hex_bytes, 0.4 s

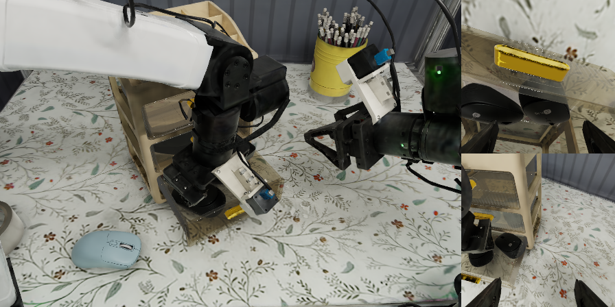R 154 322 385, -61 44 65, 74 3 67, 72. L -32 417 351, -10 98 15, -67 5 -74, 84. Camera 497, 1 70 71, 100 -1 0

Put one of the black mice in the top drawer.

8008008008008008002D07FB8067FE8127FE7FF0BB
